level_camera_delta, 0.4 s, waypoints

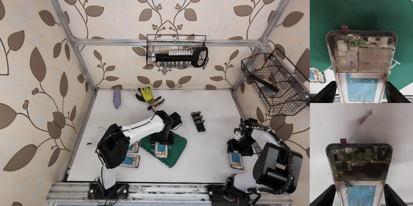R 455 848 325, -1 100 -5, 98 0 -20, 73. L 32 799 361, -2 100 0, 100 2 -6, 73. Camera 899, 0 77 63, 100 1 0

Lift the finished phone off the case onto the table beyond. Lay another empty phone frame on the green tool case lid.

R559530498505477501494 L543522509499549499494
